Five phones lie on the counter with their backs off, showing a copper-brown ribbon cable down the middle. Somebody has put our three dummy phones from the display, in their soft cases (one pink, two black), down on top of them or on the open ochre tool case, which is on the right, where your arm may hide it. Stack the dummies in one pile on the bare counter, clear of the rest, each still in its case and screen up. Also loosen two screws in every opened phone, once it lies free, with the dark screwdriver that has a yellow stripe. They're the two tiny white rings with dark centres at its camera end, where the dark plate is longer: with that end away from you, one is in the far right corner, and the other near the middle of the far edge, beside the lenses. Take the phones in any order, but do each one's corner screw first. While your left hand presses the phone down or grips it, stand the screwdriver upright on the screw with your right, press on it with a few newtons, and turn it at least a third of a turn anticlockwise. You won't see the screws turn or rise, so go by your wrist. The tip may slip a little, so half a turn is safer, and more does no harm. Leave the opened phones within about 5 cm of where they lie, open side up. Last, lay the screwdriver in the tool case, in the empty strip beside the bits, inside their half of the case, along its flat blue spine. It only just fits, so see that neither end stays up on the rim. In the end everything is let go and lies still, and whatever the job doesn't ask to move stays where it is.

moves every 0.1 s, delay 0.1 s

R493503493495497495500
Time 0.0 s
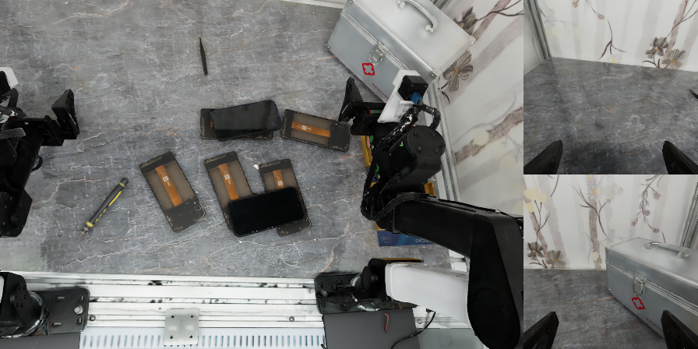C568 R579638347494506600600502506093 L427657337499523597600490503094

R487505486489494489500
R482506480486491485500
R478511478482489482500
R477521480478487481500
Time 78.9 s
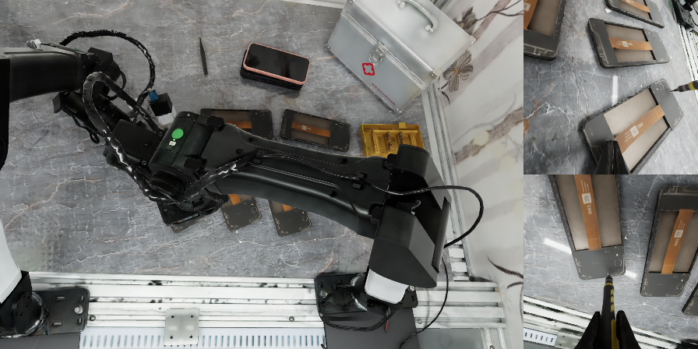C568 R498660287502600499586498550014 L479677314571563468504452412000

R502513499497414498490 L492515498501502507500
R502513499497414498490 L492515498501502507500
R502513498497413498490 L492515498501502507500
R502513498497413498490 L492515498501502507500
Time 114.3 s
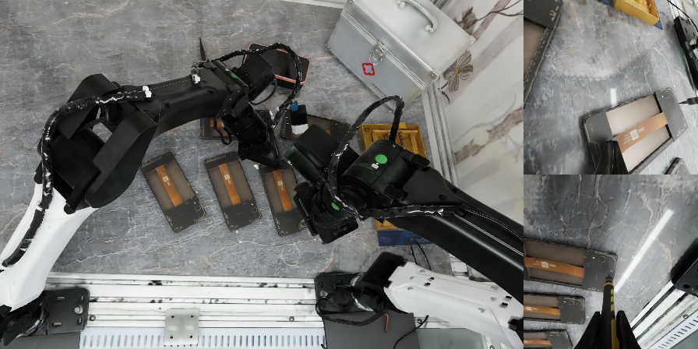C568 R551660284498600501546502411014 L540677316566565461494453412000

R502503499 L495514501501499506500
R502502499 L495514501501499506500
R502501499 L494514501501499506500
R502501499 L494514501501499506500
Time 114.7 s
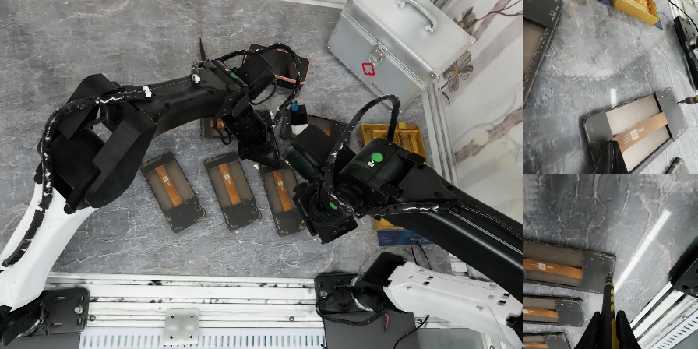C568 R551660284499600500546501411014 L540677316566565461494453412000

R502501499 L494514501501499506500
R502501499 L494514501501499506500
R502501499 L494514501501499506500
R502501499 L494514501501499506500
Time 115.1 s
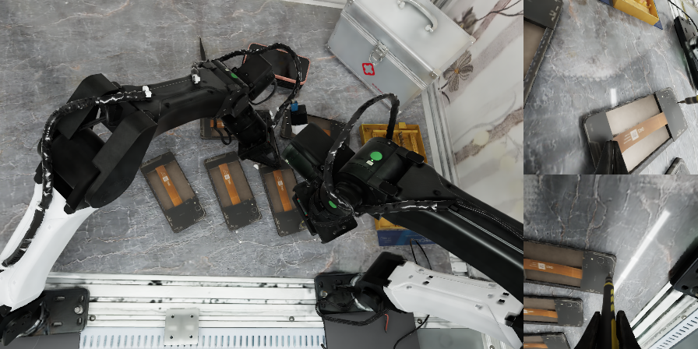C568 R551660284499600499547500412014 L540677316566565461494453412000

R502501499 L495514501501499506500
R502501499 L495514501501499506500
R502501498 L494514501501499506500
R502503498499500498490 L494514501501499506500
R503506498497501497490 L494514501501499506500
R503507497497501496490 L494514501501499506500
R503509497496500496490 L494514501501499506500
R504508496497477497490 L494514501501499506500
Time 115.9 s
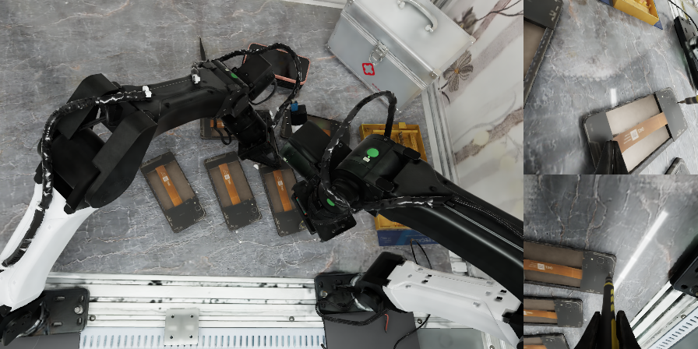C568 R551660284500600498547498412014 L540677316566565461494453412000

R505508496497453498490 L494514501501499506500
R505507496497433499490 L494514501501499506500
R505508497497423499490 L495514501501499506500
R505508497497418499490 L494514501501499506500
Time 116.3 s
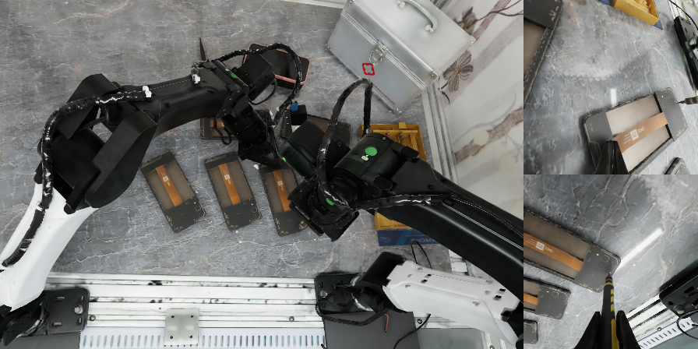C568 R551660284501600497578498438014 L540677316566565461494453412000

R505508498497416499490 L494514501501499506500
R505508499497415500490 L494514501501499506500
R504508499498414500490 L494514501501499506500
R503507500498414501490 L494514501501499506500
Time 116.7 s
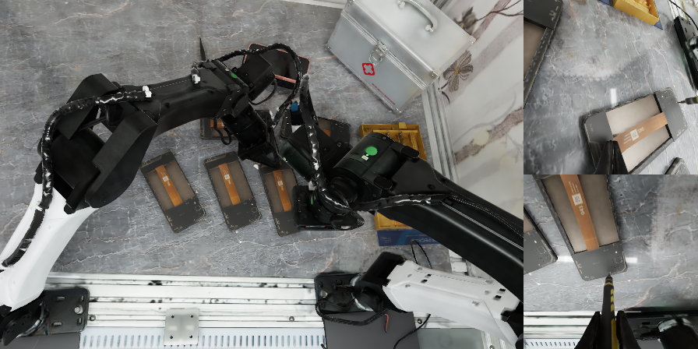C568 R551660284502600496599499513014 L540677316566565461494453412000

R503508500498414501490 L494514501501499506500
R502508501498414501490 L494514501501499506500
R501508501498413501490 L494514501501499506500
R500508501498413501490 L495514501501499506500
